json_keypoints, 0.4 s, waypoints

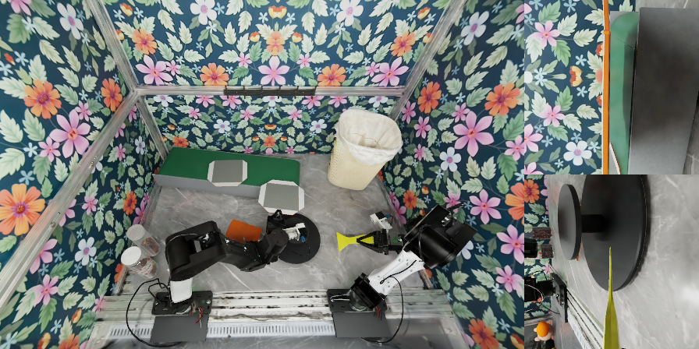R 176 -341 110, 24 87 -43, 1 -44 -90, 7. L 280 -40 147, 96 -24 -15, -15 2 -99, 2. Camera -146 42 898, 64 -2 -77, -2 -100 1
{"right": {"points": [148.0, -445.7, 161.0, 176.3, -335.0, 122.1, 176.6, -346.9, 97.7]}, "left": {"points": [165.2, -11.4, 165.5, 278.8, -39.4, 136.5, 282.1, -39.9, 158.1]}}

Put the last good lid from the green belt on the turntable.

{"right": {"points": [145.6, -442.3, 167.0, 172.2, -330.6, 130.6, 171.6, -338.3, 112.1]}, "left": {"points": [55.1, -52.6, 152.5, 170.0, -83.1, 133.7, 171.7, -82.6, 153.7]}}
